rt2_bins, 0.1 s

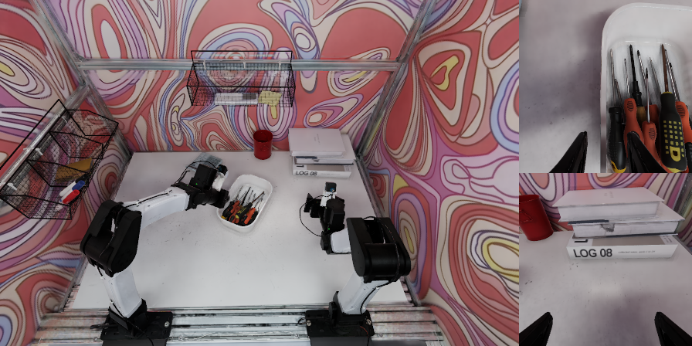R 412 -306 92, 94 -4 -33, -6 -100 -5, 92. L 421 76 87, 52 -31 -80, -44 -90 6, 35. Camera -122 -57 883, 64 -1 -77, -1 -100 0

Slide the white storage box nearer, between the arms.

0 128 128 128 128 128 128 0 129 127 123 128 128 128 161
